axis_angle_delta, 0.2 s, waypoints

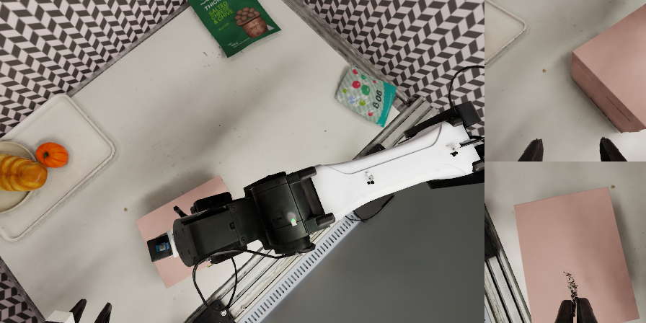R 178 93 235, 22 47 -86, 91 -41 1, 2. L 208 346 196, 50 -60 -62, -76 -64 0, 43. Camera 155 17 752, 13 -13 -98, -67 -74 1

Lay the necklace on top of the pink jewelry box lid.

right position: 1.3 2.2 -2.0; rotation: 0.95 -0.31 0.01 1.9; gripper: 0.0
left rotation: -0.14 0.14 0.98 0.1; gripper: 4.4
